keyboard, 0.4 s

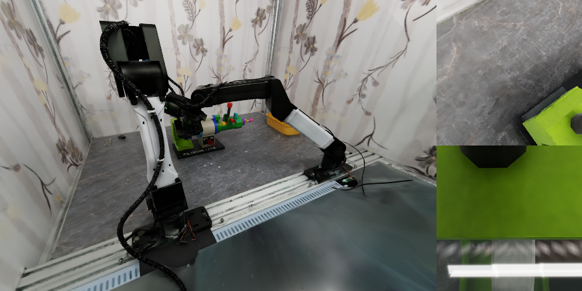R -139 321 687, -30 71 64, 91 0 42, 37. L -266 171 727, 19 71 68, 98 -7 -20, 35. Camera 430, 0 48 88, 100 0 0

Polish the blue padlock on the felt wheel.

R> f1 x37
